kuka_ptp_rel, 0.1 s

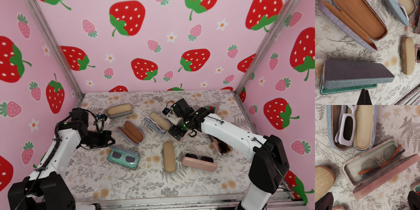R joints 37 107 88 -46 12 -17, 380 -67 132, 45 9 -89, 70 -65 29, 94. L joints 9 86 65 -57 35 11, 301 261 140, 25 -54 -80, -16 -84 51, 0. Camera -43 74 805, 65 -4 -76, -4 -100 2

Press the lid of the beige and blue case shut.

R: PTP_REL {A1 0.91, A2 3.10, A3 3.67, A4 -0.71, A5 0.37, A6 0.86}
R: GRIP(94.7)
L: PTP_REL {A1 -0.18, A2 -0.18, A3 -0.12, A4 0.22, A5 -0.06, A6 -0.30}
